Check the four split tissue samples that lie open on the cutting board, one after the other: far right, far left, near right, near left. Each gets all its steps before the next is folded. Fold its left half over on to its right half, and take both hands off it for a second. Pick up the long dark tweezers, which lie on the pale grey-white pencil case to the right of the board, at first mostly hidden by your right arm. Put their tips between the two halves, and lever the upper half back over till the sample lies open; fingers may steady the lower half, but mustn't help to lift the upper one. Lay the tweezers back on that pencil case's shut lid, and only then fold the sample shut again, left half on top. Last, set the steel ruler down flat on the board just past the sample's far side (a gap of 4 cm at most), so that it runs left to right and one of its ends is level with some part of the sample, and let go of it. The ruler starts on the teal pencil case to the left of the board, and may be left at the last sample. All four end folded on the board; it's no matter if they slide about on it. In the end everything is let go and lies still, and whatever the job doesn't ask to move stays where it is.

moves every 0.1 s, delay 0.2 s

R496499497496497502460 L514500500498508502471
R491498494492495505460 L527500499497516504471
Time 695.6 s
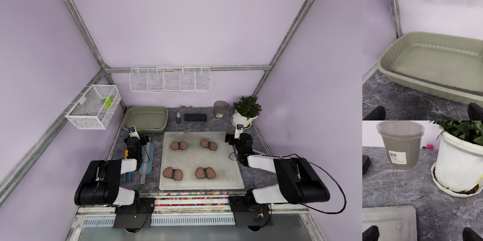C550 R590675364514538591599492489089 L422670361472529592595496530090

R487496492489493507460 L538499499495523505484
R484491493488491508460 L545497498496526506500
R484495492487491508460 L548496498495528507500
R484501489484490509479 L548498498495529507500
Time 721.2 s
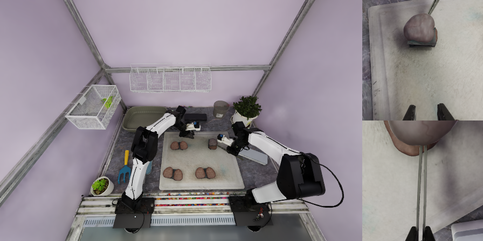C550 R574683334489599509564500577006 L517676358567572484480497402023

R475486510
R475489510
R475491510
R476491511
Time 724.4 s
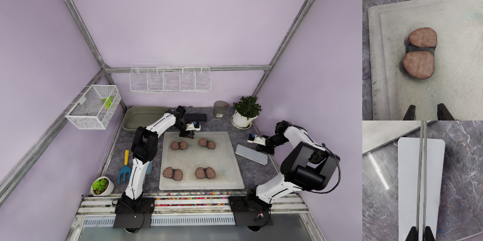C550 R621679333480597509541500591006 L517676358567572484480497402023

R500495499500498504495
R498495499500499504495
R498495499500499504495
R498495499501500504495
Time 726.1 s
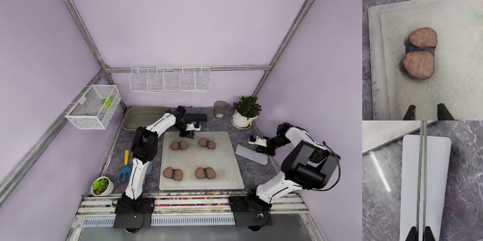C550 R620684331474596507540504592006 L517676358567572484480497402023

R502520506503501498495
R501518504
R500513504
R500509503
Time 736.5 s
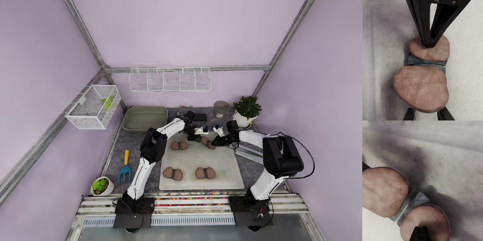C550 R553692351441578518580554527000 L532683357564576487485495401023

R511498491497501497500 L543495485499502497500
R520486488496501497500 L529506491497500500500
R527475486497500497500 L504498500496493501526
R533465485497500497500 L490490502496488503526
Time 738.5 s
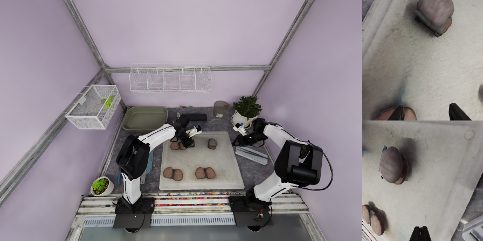C550 R582676342445582514582552523000 L511676345550586506543482411048

R497494500 L462486501500482504500
R498499500 L460485501500481504500
L457486501500479505500
L460488499499482505500
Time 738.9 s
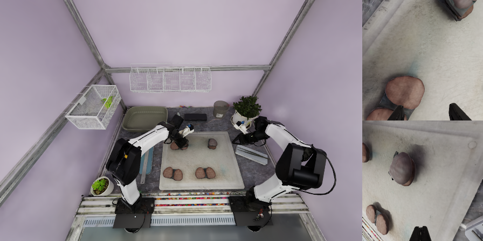C550 R581672343443581516581552525000 L500675345544589513560482422048

L458488499499481505500
L456489499499480505500
L460491497499482505500
L457490497499481506500
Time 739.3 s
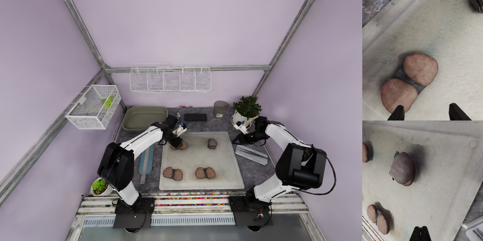C550 R581672343443581516581553525000 L490675344537592516572483433048

L455490497498480506500
L459490496499482506500
L456491495498481506500
L455491494498480507500
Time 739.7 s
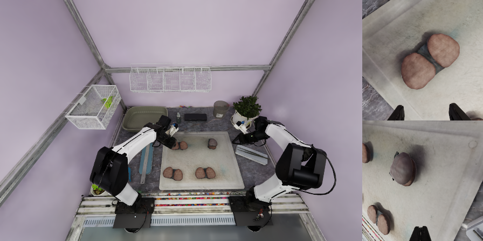C550 R581672343443581516581553524000 L478674343528594518584485448048

L459492495498482506500
L457492494498481507500
L454492493498480507500
L459492492498482506500
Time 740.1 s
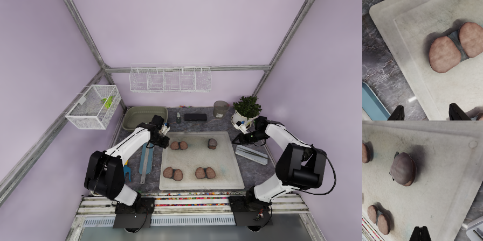C550 R581672343443581516581553524000 L467674342520596518592488464048

L457492492498482507500
L460492492498483507500
L460493492498483507500
L470493493499487505500
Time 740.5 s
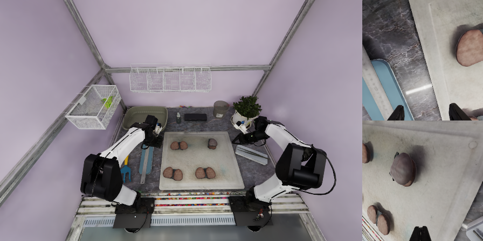C550 R581672343443581516581553525000 L456674340512598517598492481048

L474492493499489505500
L477492493500491504500
L476492494500491505500
L478491495501492504500
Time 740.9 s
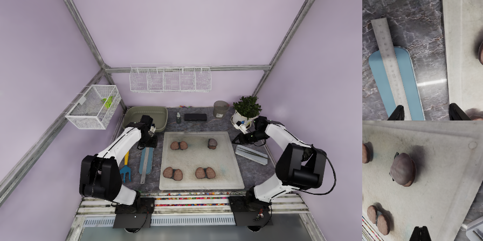C550 R581672343443581516581553525000 L448674339506599514600495493048

L481491495501493504500
L482491495501493504500
L483491496501493504500
L483491496501493504500
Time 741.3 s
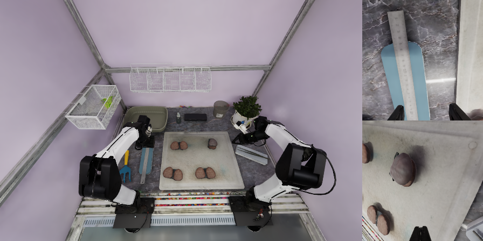C550 R581672343443581516581553525000 L445674338503599513600497499048

L483491496501494504500
L486490497502495503500
L489490498502497503500
L492490498502498502500
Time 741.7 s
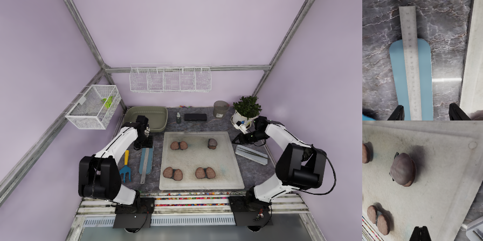C550 R581672343443581516581553525000 L442674338501599512600498503048

L492490499503498502500
L493490499503498502500
L493490499503498502500
L494491499502499502500
L496494500
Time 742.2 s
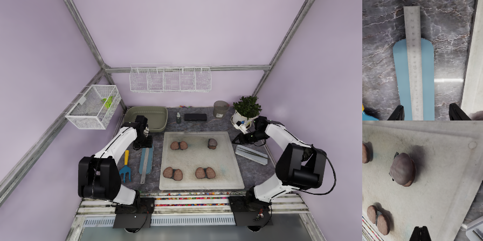C550 R581672343443581516582552525000 L441673338500599513600499504048

L497497500
L499498501
L500498503
L500498503
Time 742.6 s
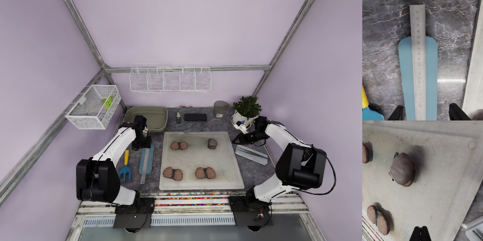C550 R581672343443581516582552525000 L440672337499599513600500505048

L500498503
L501499502
hold
hold
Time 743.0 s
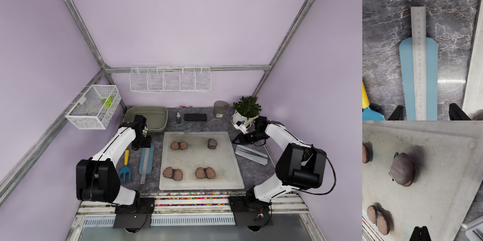C550 R581672343443581516582552525000 L440672337499599513600500505048

hold
L498512492
L496524483499500500500
L494535475
L495538478
L496535488499501500500
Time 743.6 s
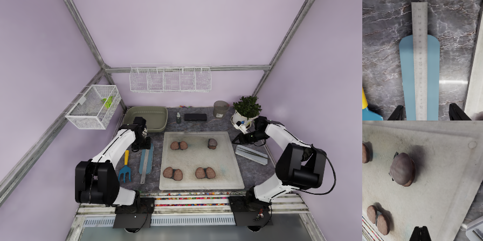C550 R581672343443581516582552525000 L439677333499599512600501506048

L498529496
L499526498
L499525496
L499523495
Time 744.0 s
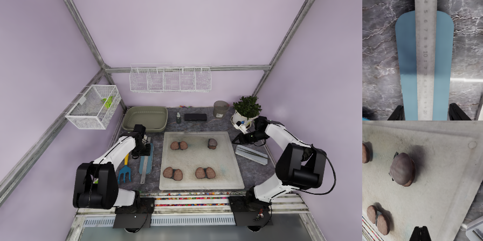C550 R581672343443581516582552525000 L438685329499599512600501506048

L499519496498501499500
L500518496
L500519495497501499500
L501519493496501499500
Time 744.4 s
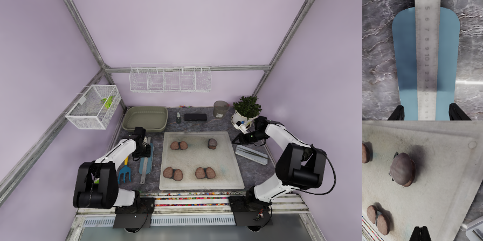C550 R581672343443581516582552525000 L437688330499599514600501506048

L501519491496501499500
L501519491497501499500
L501517490497501499500
L501514492497501499500
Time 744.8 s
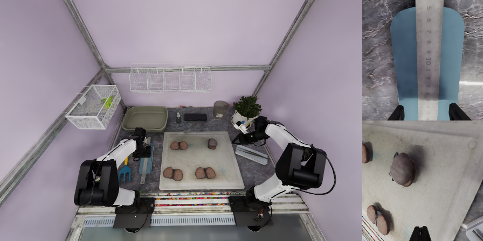C550 R581672343443581516582552525000 L437691330499599514600501506048

L501511493497501499500
L501510493497501499500
L502511492496501499500
L502511492496501499500
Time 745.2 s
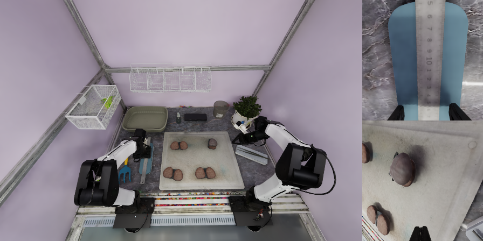C550 R581672343443581516582552525000 L437691329499599514600501506048

L501510493496500499500
L501506495
L501504497
L501504497
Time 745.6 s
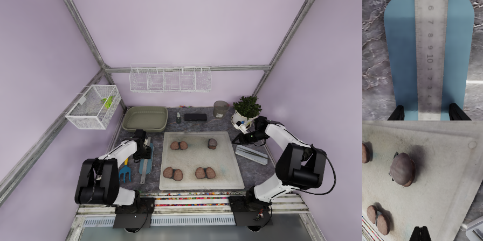C550 R581672343443581516582552525000 L437693328499599512600500506048

L501504497
L501504497499500500463
L501504497499500500463
L500504496498500500480
L501503496498500500487
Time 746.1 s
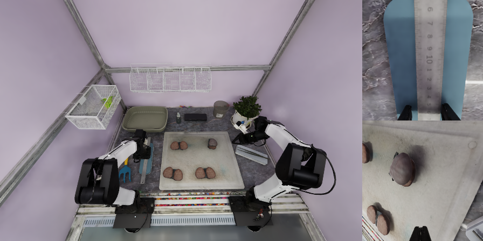C550 R581672343443581516582552525000 L437693328499599512600500506025

L501503496498500500487
L501503496498500500487
L501503496
L501503496
L501503496
L501503496
L501503496
L500503496
L500503496
L501504496
L501494496
L501485496
L509470499499509501490
L516456504501517502490
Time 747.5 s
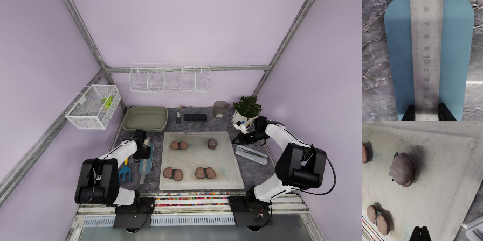C550 R581672343443581516582552525000 L437693328499599512600500506025

L529455512504522502490
L537460517506524502490
L533472513505520502490
L533480514504519503490
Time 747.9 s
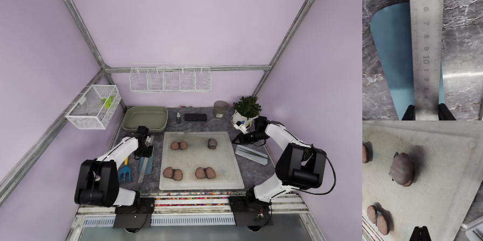C550 R581672343443581516582552525000 L444684330500599512599501487025

L535487516503519503490
L531488517504517503490
L534487521505518502490
L535486524507518502490
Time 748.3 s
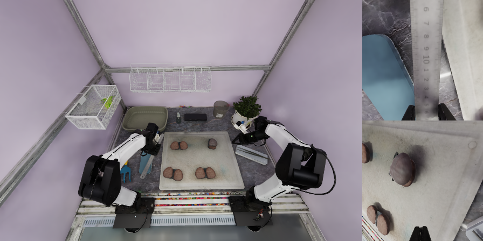C550 R581672343443581516582552525000 L455683332501599510594502467025

L532486525507517502490
L535487525507518502490
L537486527507519502490
L533486527507517502490
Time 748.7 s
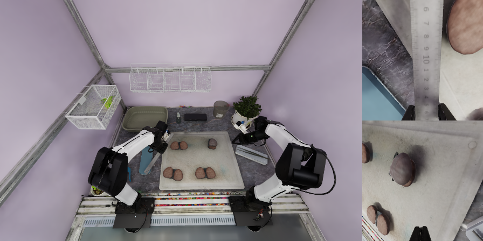C550 R581672343443581516582552525000 L465683337502599511587504450025

L536486527507519502490
L536486528507520502490
L533486526507518502490
L534486526506520502490
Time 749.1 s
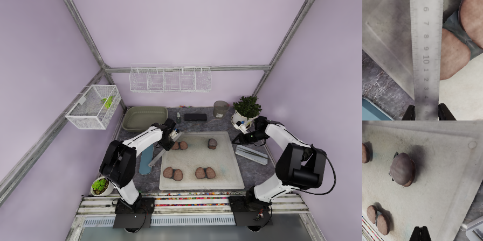C550 R581672343443581516582552525000 L476683344503599514576507435025

L535486527506521502490
L532486526506519501490
L534487525506520501490
L535488524505521502490
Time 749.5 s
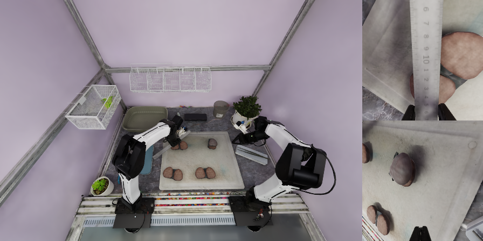C550 R581672343443581516582552525000 L487683352505599516560510421025

L534487523505519502490
L536488523505520502490
L536488522504521502490
L532488520504519502490
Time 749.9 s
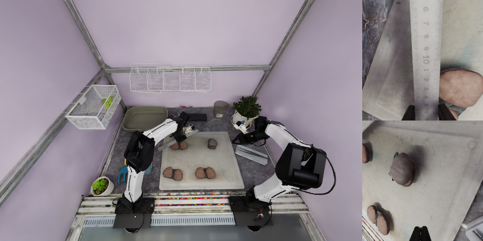C550 R581672343443581516582552525000 L496684358506598517546513412025

L533492520504520501490
L530495516503519502490
L530496516503519502490
L523495510502514501490
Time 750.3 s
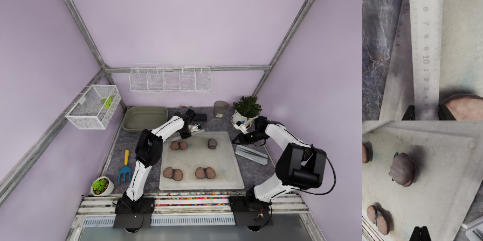C550 R581672343443581516582552525000 L507685367507598519526516405025

L517497505502513500490
L513499502502511500490
L513500504502511499490
L514500505503510499490
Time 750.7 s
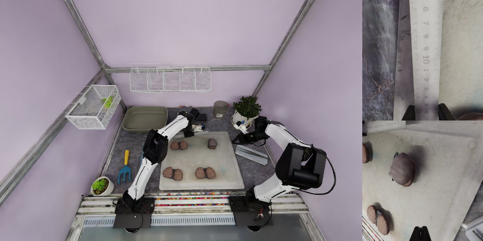C550 R581672343443581516582552525000 L510688369507598517514516402025

L516498506503509498490
L516495507504508497490
L517494507504507496490
L516494507504506496490
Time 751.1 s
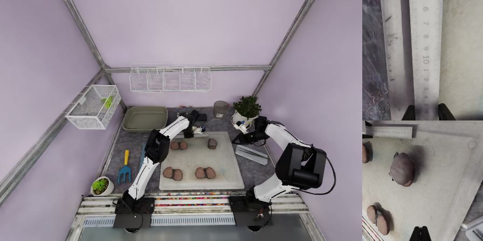C550 R581672343443581516582552525000 L511692369506598516508516402025

L515494506504506497490
L515492506504505497490
L514490505504504496490
L512489504503503497490
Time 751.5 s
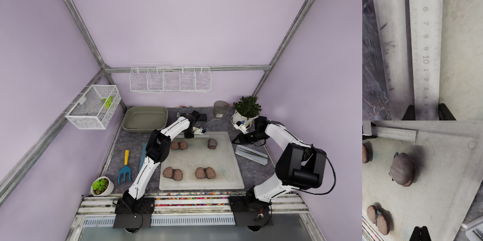C550 R581672343443581516582552525000 L512693370507598516503516401025

L511489503503502497490
L511489503503501497490
L511489503502501497490
L509490503502501497490
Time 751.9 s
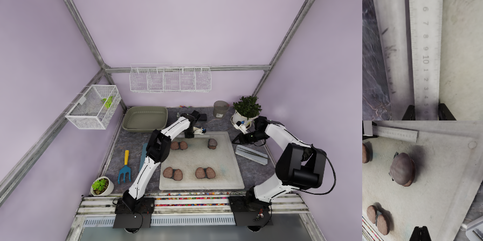C550 R581672343443581516582552525000 L513693371508598517502517402025

L506492501
L501498499
hold
hold
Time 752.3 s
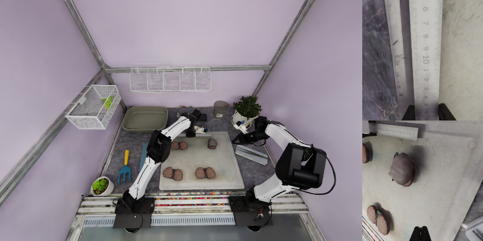C550 R581672343443581516582552525000 L515691371511598519502519402025

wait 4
L499506498496500500490
L499513496492500500490
L499516497493500500490
L498520496494500501490
L495517496496500501490
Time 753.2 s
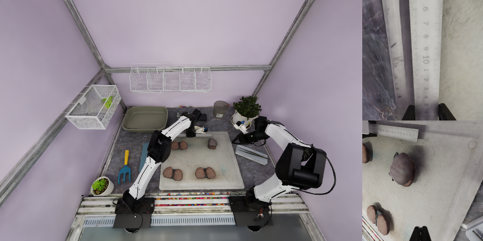C550 R581672343443581516582552525000 L516693371512598515501515401025

L496513498
L496511499498499501515
L496508501499499501515
L497507501499499500512
